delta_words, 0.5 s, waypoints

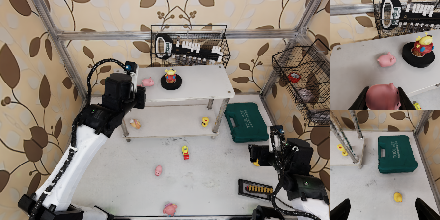R 371 661 361, 0 57 82, 100 0 0, 93. L -107 478 499, 20 42 89, 97 0 -22, 39. Camera 882, -1 77 64, 100 2 0

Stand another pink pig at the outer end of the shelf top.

R right 0 tipaway 0 L left 49 down 19 away 82 tipnear 6 ccw 18 close 4
